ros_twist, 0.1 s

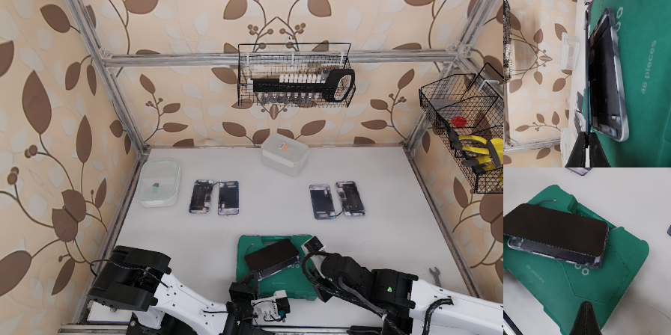R 138 -97 113, 52 48 -71, 67 -74 -2, 0. L 119 64 95, 94 -20 -28, -31 -12 -94, 2. Camera -176 18 893, 66 7 -75, 7 -100 -4

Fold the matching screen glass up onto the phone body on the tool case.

right_twist: {linear: {x: 0.000, y: 0.000, z: 0.000}, angular: {x: 0.00, y: 0.00, z: 0.00}}
right_gripper: {position: 0.000}
left_twist: {linear: {x: -0.005, y: -0.005, z: 0.003}, angular: {x: -0.02, y: 0.01, z: 0.00}}
left_gripper: {position: 0.000}
